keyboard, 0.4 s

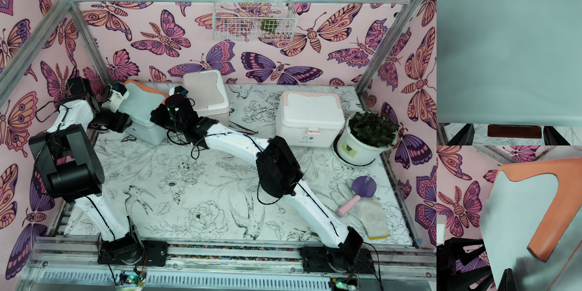R -228 676 594, -74 33 59, 52 84 19, 0. L -347 708 595, 22 81 54, 88 7 -46, 63. Camera 842, -1 83 56, 100 1 0

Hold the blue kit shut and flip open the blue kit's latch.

R> d1 L> r1
